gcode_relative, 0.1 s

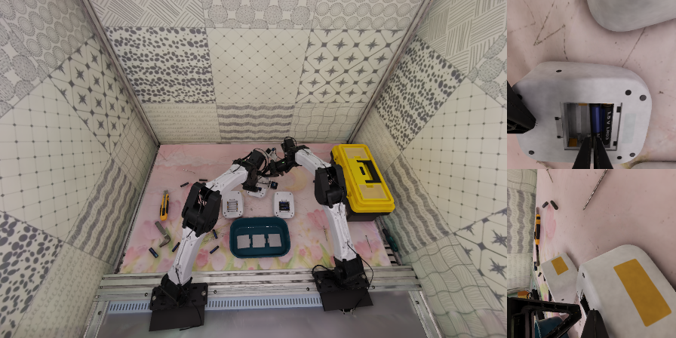R 482 -58 63, -5 83 -56, 27 -53 -80, 0. L 432 -13 55, 28 -22 -93, -87 36 -35, 5. Camera -110 63 902, 60 -7 -80, -9 -100 2

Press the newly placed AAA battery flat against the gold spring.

T2 G91 G1 X-1.9 Y1.1 Z-12.4 A1.0 B1.1 C0.0 S4.1
